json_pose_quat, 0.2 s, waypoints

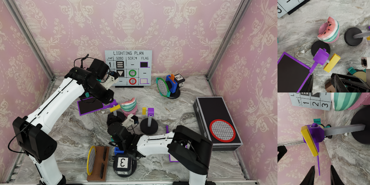R 301 90 155, 85 44 -29, -28 -8 -96, 26. L 361 95 233, 29 -26 -92, -58 -81 5, 36. Camera -127 -39 879, 63 -1 -77, -1 -100 1
{"right": {"position": [0.301, 0.090, 0.155], "rotation": [0.517, -0.673, 0.436, -0.299], "gripper": 0.026}, "left": {"position": [0.361, 0.095, 0.233], "rotation": [0.084, 0.935, -0.293, 0.180], "gripper": 0.036}}

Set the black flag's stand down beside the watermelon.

{"right": {"position": [0.320, 0.036, 0.210], "rotation": [0.458, -0.680, 0.418, -0.392], "gripper": 0.025}, "left": {"position": [0.356, 0.100, 0.233], "rotation": [0.049, 0.964, -0.202, 0.165]}}
